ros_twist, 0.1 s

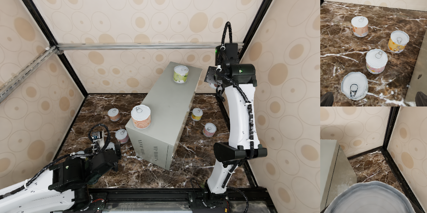R 437 -348 419, 72 -35 -60, -42 -91 2, 75. L 203 183 203, 84 4 -54, 8 -99 6, 97. Camera -57 -59 799, 64 -1 -77, -2 -100 0

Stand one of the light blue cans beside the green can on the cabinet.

right_twist: {linear: {x: -0.042, y: 0.130, z: 0.021}, angular: {x: 0.03, y: 0.01, z: 0.32}}
right_gripper: {position: 0.058}
left_twist: {linear: {x: 0.012, y: 0.010, z: -0.032}, angular: {x: 0.03, y: -0.08, z: 0.18}}
left_gripper: {position: 0.098}
